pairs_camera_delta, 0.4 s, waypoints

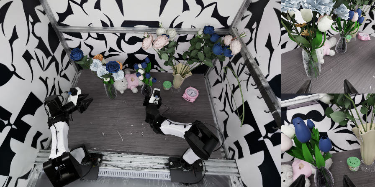R 76 -6 913, 13 -81 58, 97 21 7, 50. L -303 23 866, 68 -47 57, 73 55 -41, 42. Camera 997, 0 -57 -83

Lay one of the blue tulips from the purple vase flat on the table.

R: position x=+1 y=-5 z=-6 rotation rx=+0.8 ry=-0.3 rz=+2.3 grip=-1 | L: position x=+4 y=-1 z=-10 rotation rx=+1.3 ry=+1.3 rz=+1.2 grip=-1
